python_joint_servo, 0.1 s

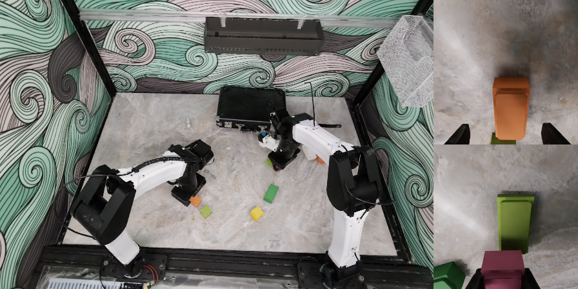R joints 20 119 91 -63 -1 -24, 363 -169 48, -1 0 -100, 69 -72 -1, 31. L joints -34 96 60 -56 1 -93, 226 148 45, -3 1 -100, 85 -52 -3, 60. Camera -101 34 873, 55 4 -83, 5 -100 -1
right.servo_j([0.353, 2.081, 1.582, -1.099, -0.010, -0.413])
right.gripper.move(0.031)
left.servo_j([-0.591, 1.680, 1.053, -0.976, 0.012, -1.624])
left.gripper.move(0.060)

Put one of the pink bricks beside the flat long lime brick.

right.servo_j([0.340, 2.082, 1.569, -1.085, -0.009, -0.419])
right.gripper.move(0.026)
left.servo_j([-0.593, 1.709, 1.026, -0.916, 0.010, -1.623])
